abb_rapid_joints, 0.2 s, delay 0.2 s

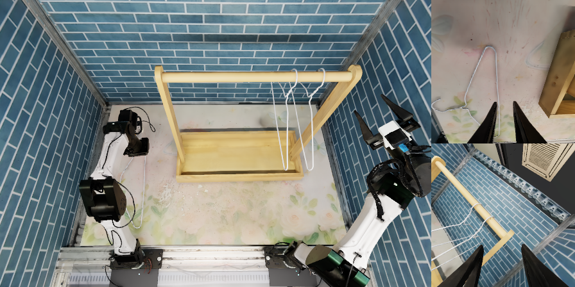R joints -40 80 91 32 -70 -5, 329 -385 570, 81 53 24, 24 -68 70, 59. L joints 2 118 103 -71 3 -3, 415 310 109, 9 -5 -99, 7 -100 6, 26. Camera 0 0 1038, 44 -1 -90, -1 -100 1
T_ROB_R: MoveAbsJ [-40.4,79.8,90.9,31.9,-69.7,-4.8], vmax, fine, tool0;
T_ROB_R: g_MoveTo 58.7;
T_ROB_L: MoveAbsJ [2.3,117.5,103.3,-71.1,2.7,-2.8], vmax, fine, tool0;
T_ROB_L: g_MoveTo 26.3;

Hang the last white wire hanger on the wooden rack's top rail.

T_ROB_R: g_MoveTo 57.3;
T_ROB_L: MoveAbsJ [3.1,121.5,104.8,-73.4,-0.1,-2.3], vmax, fine, tool0;
